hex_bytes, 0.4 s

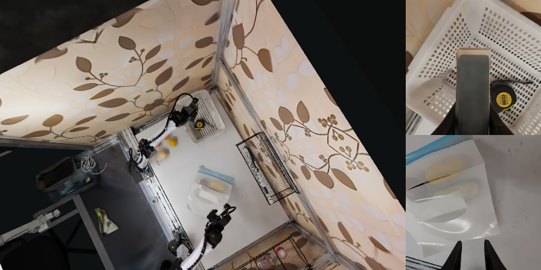R 94 1225 -361, 15 97 18, 76 0 -65, 28. L -74 1241 288, 20 90 39, 86 3 -50, 31. Camera 1404, 0 99 11, 100 0 0

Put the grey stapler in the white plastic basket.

800800800800800800B2A6087D4BD482B62A820BE0
